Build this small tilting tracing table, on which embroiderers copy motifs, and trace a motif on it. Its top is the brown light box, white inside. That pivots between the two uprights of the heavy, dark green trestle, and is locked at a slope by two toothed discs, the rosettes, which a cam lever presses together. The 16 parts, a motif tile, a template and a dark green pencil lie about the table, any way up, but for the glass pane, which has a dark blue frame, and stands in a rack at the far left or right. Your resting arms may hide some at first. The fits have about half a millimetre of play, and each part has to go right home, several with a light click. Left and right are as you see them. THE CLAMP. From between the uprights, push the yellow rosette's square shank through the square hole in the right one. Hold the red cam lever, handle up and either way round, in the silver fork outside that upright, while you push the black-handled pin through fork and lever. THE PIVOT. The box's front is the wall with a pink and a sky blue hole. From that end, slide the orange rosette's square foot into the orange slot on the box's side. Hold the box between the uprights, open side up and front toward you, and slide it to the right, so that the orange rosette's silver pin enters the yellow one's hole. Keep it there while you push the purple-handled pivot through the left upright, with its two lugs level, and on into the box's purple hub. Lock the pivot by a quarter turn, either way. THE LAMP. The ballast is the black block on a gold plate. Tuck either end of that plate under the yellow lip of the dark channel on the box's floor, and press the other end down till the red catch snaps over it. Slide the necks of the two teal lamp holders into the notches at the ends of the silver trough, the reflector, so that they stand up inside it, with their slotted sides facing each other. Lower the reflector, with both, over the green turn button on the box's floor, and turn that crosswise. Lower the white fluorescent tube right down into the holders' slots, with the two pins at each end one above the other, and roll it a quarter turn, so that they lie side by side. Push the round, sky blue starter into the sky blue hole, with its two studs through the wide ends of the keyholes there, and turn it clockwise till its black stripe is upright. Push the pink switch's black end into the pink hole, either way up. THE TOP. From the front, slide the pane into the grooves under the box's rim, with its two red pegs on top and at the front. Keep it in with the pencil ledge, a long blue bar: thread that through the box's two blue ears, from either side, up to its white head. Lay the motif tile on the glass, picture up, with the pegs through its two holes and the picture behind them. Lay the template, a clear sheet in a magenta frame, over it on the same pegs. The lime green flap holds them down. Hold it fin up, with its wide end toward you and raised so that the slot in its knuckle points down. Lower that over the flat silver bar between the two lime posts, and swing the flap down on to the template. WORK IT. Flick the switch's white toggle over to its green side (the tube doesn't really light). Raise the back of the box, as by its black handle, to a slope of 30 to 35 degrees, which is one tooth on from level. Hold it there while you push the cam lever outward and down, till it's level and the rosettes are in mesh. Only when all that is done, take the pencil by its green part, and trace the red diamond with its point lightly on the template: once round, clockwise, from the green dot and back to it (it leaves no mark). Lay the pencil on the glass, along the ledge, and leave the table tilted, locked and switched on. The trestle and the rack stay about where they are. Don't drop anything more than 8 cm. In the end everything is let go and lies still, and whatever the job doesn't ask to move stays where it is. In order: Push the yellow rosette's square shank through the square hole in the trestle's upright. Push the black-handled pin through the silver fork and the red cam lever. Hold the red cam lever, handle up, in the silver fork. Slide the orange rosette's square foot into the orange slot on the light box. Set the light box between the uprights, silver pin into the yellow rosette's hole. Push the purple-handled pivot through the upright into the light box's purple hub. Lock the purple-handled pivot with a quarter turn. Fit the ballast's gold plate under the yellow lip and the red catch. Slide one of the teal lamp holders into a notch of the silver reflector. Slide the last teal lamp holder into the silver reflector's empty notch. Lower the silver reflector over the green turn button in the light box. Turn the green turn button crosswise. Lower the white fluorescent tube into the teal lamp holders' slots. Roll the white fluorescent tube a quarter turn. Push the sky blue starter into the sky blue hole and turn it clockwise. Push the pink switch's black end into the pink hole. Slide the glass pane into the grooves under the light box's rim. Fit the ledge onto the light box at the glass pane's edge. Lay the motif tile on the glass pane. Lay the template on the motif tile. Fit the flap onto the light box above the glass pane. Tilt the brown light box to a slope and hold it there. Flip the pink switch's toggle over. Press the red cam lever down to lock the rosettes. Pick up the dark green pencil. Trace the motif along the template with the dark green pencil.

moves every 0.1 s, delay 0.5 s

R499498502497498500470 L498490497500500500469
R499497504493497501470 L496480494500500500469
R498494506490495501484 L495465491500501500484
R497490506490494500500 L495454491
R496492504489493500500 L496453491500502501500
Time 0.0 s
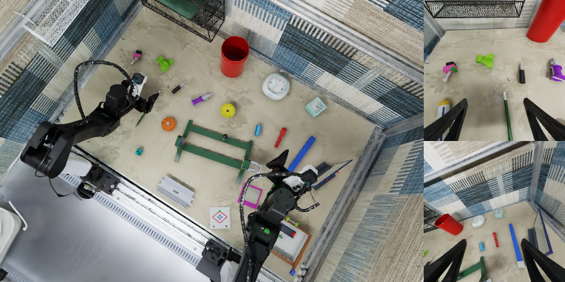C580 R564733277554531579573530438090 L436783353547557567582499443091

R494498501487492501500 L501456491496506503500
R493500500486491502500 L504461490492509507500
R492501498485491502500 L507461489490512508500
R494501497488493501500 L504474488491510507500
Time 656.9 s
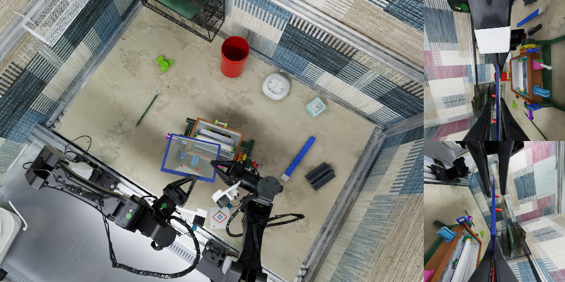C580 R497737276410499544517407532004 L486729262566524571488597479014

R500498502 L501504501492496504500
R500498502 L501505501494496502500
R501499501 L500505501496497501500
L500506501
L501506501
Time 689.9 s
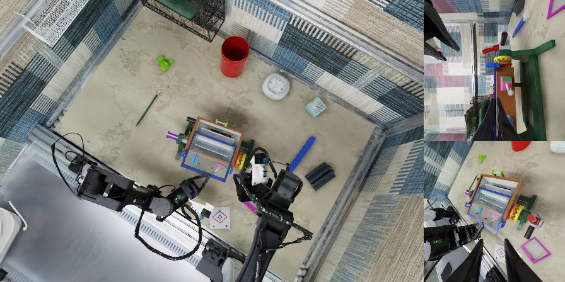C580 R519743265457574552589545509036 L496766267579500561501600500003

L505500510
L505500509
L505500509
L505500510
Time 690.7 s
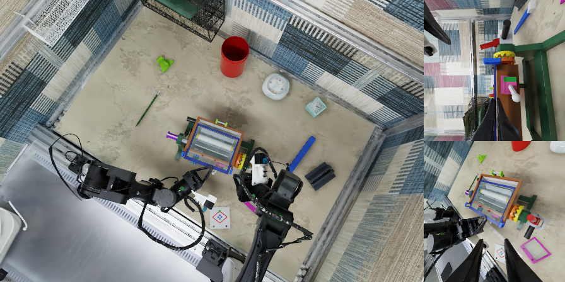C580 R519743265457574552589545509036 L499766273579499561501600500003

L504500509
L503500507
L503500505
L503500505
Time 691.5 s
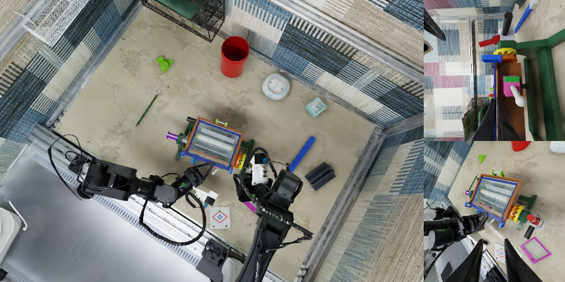C580 R519743265457574552589545509036 L500766276579499561501600500003

hold
hold
hold
hold
hold
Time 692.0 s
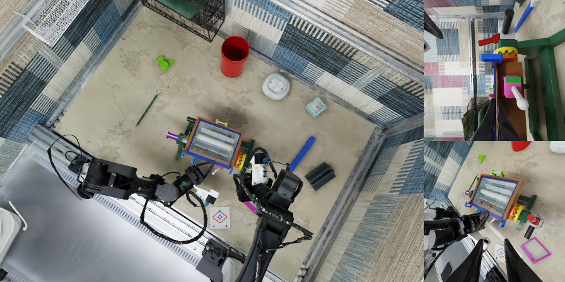C580 R519743265457574552589545509036 L500766277579499561501600500003

hold
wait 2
L500500500500499500514
L499500499500500500510
L499499499500500500507
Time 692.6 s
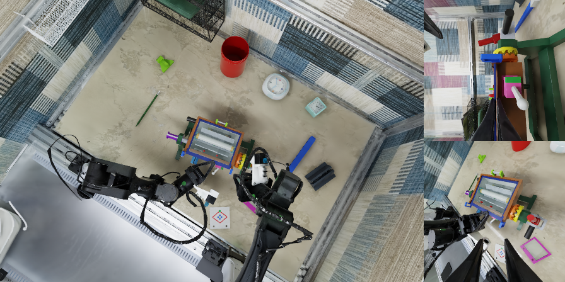C580 R519743265457574552589545509036 L500765277579500561501600500003

L498497498
L497495498500499497500
L497495499500499497500
L496495496499499497500
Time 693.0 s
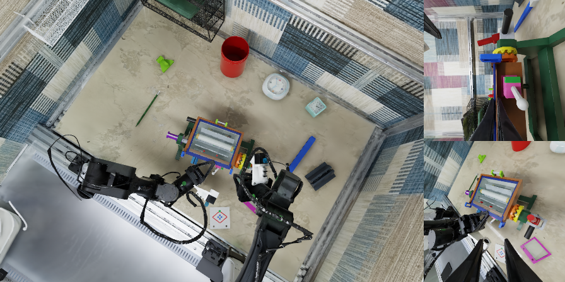C580 R519743265457574552589545509036 L501766278579501561499600500009

L495495494499499497500
L494495492499500497500
L492495491499499497500
L491495489499499497500
L490496487499499497500
L491495489499499497500
L491495491499499497500
L491495491499500497500
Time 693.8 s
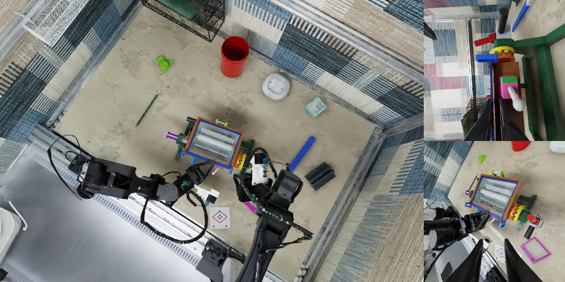C580 R519743265457574552589545509036 L501767278579502562498600500013

L491495489499500497500
L492495491499500497500
L493494493499500496500
L493494496499500496500
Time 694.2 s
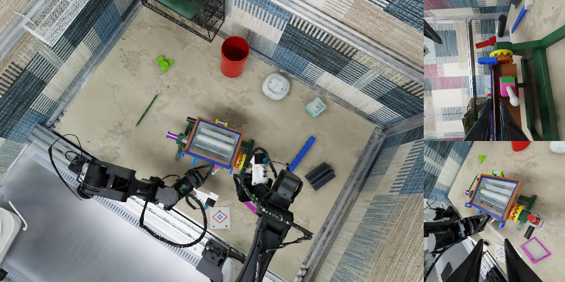C580 R519743265457574552589545509036 L500767275579502562498600500013

L493494497499500496500
L494494497499500496500
L494493496499500496500
L495493497499500496500
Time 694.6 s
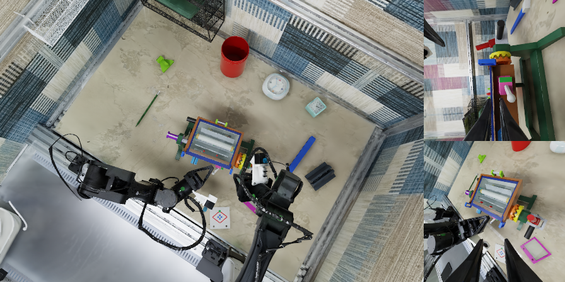C580 R519743265457574552589545509036 L499767273579502561497600501013

L497494498
L499495500
L500497500
hold
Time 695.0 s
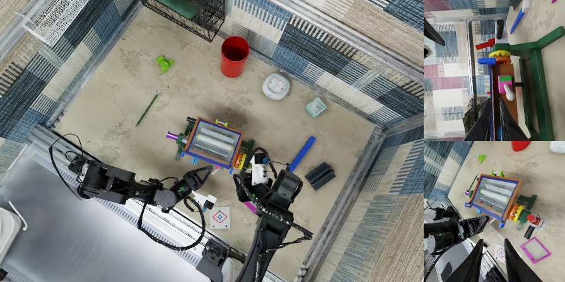C580 R519743265457574552589545509036 L498767273579502561497600500013

hold
hold
hold
hold
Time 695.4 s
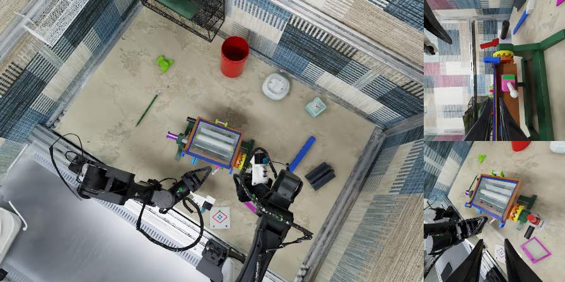C580 R519743265457574552589545509036 L497766272579500561501600499013

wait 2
R513503508496503499507 L498494495
R525506516491507497507 L496488489
R529506519490508496500 L496486488
R535507518489511495500 L496478494497500501500
R537508515488512495500 L497472501494500502500
R535507514488512495500 L498470503493501502500
R537512513487512495500 L497474512488502502500
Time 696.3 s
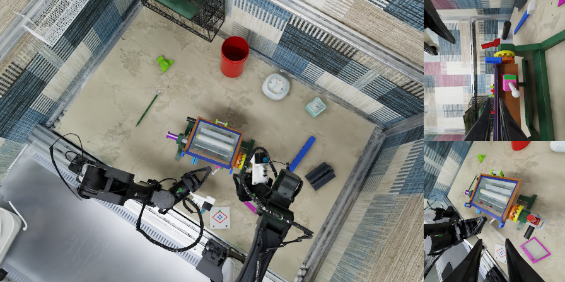C580 R521743266457575551589546508041 L497764271579499561502600499013

R537514511486512495500 L499485521486503504500
R536514510487512495500 L500493525485503505500
R538516509486512495500 L497498526483504505500
R539518507486512495500 L495503522482505506500
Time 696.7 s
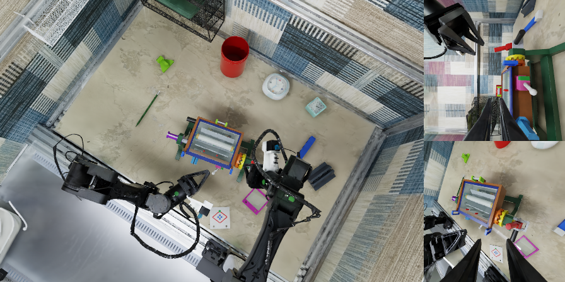C580 R532746274466582545591542493043 L495752269580499560505600495013

R538518506486512495500 L494505520482505506500
R538521504486512495500 L492507521481504506500
R538523503485512494500 L492509522480504507500
R538522502486511494500 L491510521480503507500
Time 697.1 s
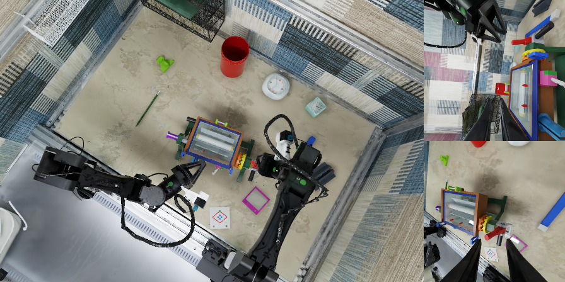C580 R543751280474589538591536479043 L492743277580506560507598481013

R539525500486511494500 L490510521480503507500
R538527498485511494500 L489511520480503508500
R537527497485511494500 L489511521480502509500
R537529496485511494500 L488510520480502509500
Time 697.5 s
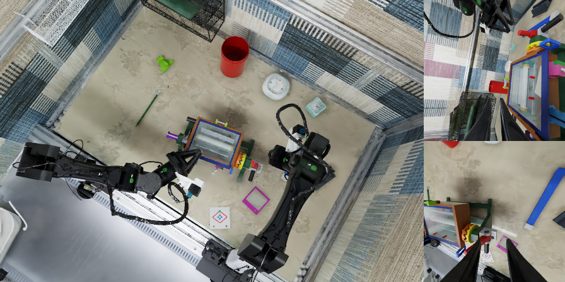C580 R554758284482594529589528465043 L488742286580518557504594465013

R536531493485511494500 L486510518480502509500
R536531491485511494500 L485511517480502510500
R532534490486510494500 L483510515479502510500
R528537489487509495500 L482509514479502509500
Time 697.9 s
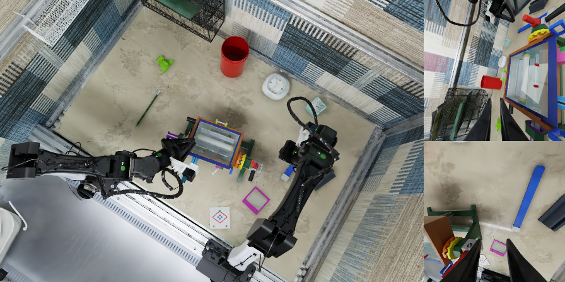C580 R564765286488597520587520455043 L484742294579529554501587451013

R524537489488507495500 L481508511479501508500
R518525493492505496500 L477506511477501508500
R513513496496503496500 L474504512474501508500
R509502498498502497500 L469501511471500507500
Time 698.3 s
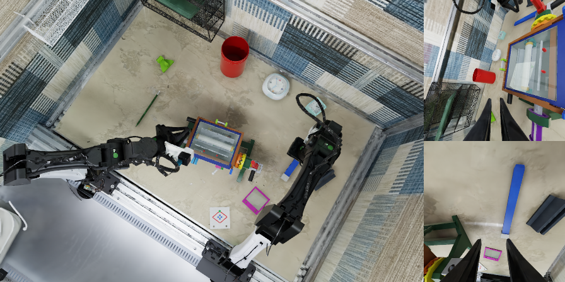C580 R575775286495599509583510445043 L479743302575543549496578437013

R507499498499502497500 L467499507470500505500
R506499498499502498500 L467498500468501504500
R505500497 L467496497467501502500
R504499498 L469491494467501499500
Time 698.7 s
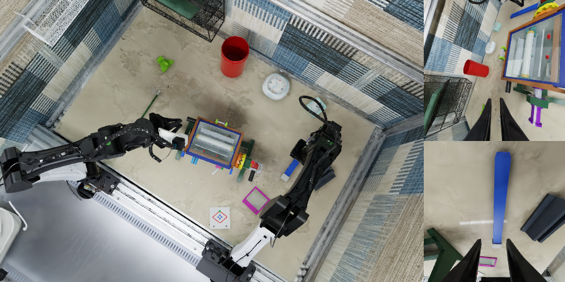C580 R580785284497600499580502439043 L472744310571557542494565424013

R503500498 L471490492467500498500
L475490490468501496500
L479490489470501495500
L484490488473501495500
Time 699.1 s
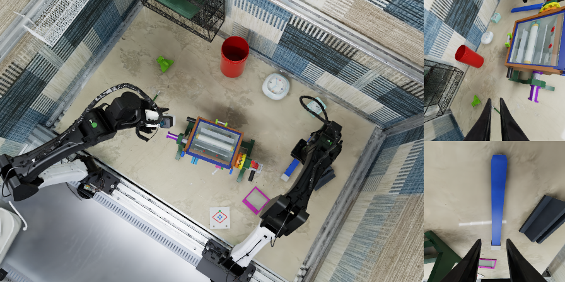C580 R581785284499600499579500438043 L459740318567568530498542409013

R499501499 L489490488477502494500
R499501499 L492491489481502494500
R499501499 L494493490484502495500
L496493492486502495500
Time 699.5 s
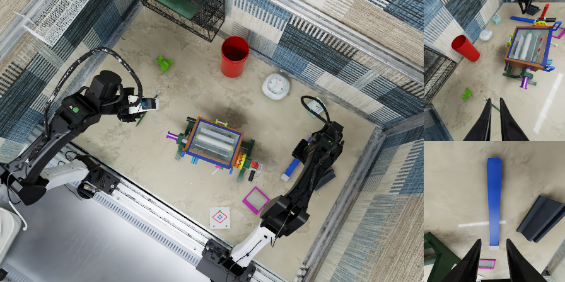C580 R582785284500600499578499438043 L451734321569570519504522403013

L497493494488502495500
L497493495488501496500
L497493496489501496500
L498493496490501496500
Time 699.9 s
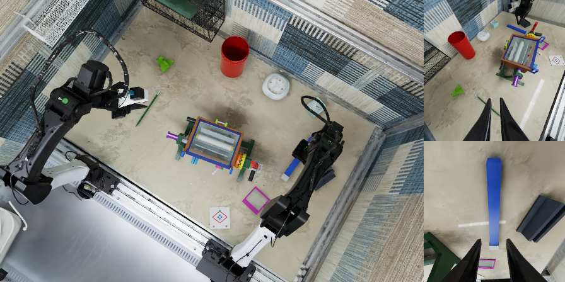C580 R582785284500600498578499438043 L446731320572569509508506400013

L499496496491502497500
L501498496492502497500
L502500497493503498500
L501500497494502498500
